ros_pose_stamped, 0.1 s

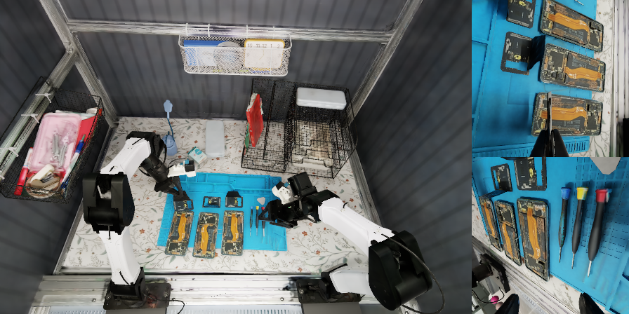R 217 -119 98, 5 65 -76, -5 -76 -65, 50. L 310 190 121, -32 -52 -79, -91 -5 41, 1. Camera -95 23 932, 57 -4 -82, -3 -100 3
right_pose: {position: {x: 0.2173, y: -0.1187, z: 0.0977}, orientation: {x: -0.938, y: 0.032, z: -0.012, w: 0.345}}
right_gripper: {position: 0.0500}
left_pose: {position: {x: 0.3101, y: 0.1896, z: 0.1213}, orientation: {x: 0.723, y: -0.610, z: 0.047, w: 0.321}}
left_gripper: {position: 0.0012}

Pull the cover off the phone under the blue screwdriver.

right_pose: {position: {x: 0.2069, y: -0.1298, z: 0.0937}, orientation: {x: -0.940, y: 0.029, z: -0.014, w: 0.339}}
right_gripper: {position: 0.0505}
left_pose: {position: {x: 0.3257, y: 0.1904, z: 0.1050}, orientation: {x: 0.729, y: -0.585, z: 0.010, w: 0.356}}
left_gripper: {position: 0.0000}
